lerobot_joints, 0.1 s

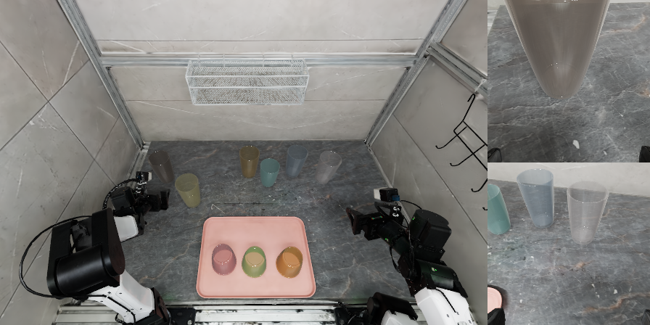R joints -15 36 24 -16 -24 -12, 271 -306 195, 88 19 -44, 21 -98 0, 92. L joints 23 98 34 31 25 15, 409 403 78, 86 -9 -50, -8 -100 3, 92. Camera -46 64 800, 64 0 -77, 0 -100 0
{"right_j1.pos": -15.2, "right_j2.pos": 36.0, "right_j3.pos": 24.5, "right_j4.pos": -16.5, "right_j5.pos": -24.4, "right_j6.pos": -12.2, "right_grip.pos": 100, "left_j1.pos": 22.9, "left_j2.pos": 98.4, "left_j3.pos": 34.3, "left_j4.pos": 30.6, "left_j5.pos": 24.9, "left_j6.pos": 14.5, "left_grip.pos": 100}

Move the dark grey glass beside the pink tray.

{"right_j1.pos": -15.2, "right_j2.pos": 36.0, "right_j3.pos": 24.5, "right_j4.pos": -16.5, "right_j5.pos": -24.4, "right_j6.pos": -12.2, "right_grip.pos": 100, "left_j1.pos": 21.9, "left_j2.pos": 100.2, "left_j3.pos": 36.5, "left_j4.pos": 37.8, "left_j5.pos": 23.5, "left_j6.pos": 11.8, "left_grip.pos": 100}
